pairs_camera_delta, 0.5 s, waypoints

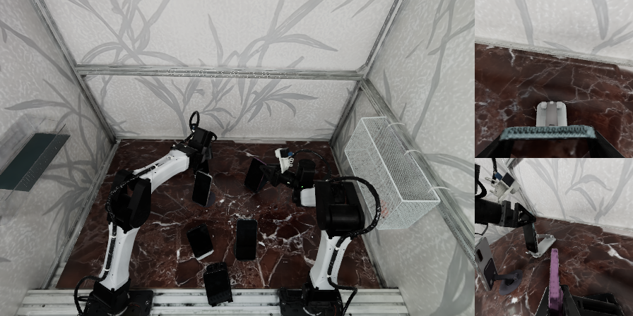R 108 38 949, -80 -37 47, 59 -30 75, 11. L -171 -34 1004, -15 -14 98, 98 -14 13, 71. Camera 886, 2 -64 -77

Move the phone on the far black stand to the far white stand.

R: position x=+0 y=+1 z=+1 rotation rx=-0.1 ry=+0.0 rz=+0.0 grip=-11 | L: position x=+0 y=+9 z=+8 rotation rx=-0.2 ry=-0.3 rz=+0.2 grip=-13
